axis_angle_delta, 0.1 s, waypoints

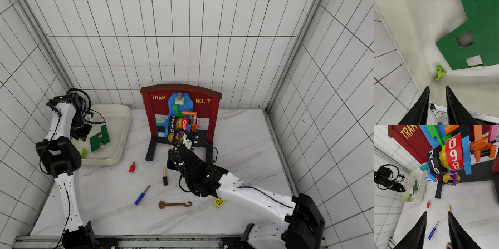R 287 -17 226, 77 39 -50, 8 -85 -53, 36. L 449 456 100, -4 22 -97, -17 -96 -21, 29. Camera -120 -62 880, 64 0 -76, 0 -100 0

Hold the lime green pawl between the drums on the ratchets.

right position: -1.0 4.2 0.9; rotation: 0.50 -0.54 -0.67 11.0; gripper: 3.6
left position: -0.3 -0.1 -0.3; rotation: -0.27 0.96 0.02 1.0; gripper: 3.0
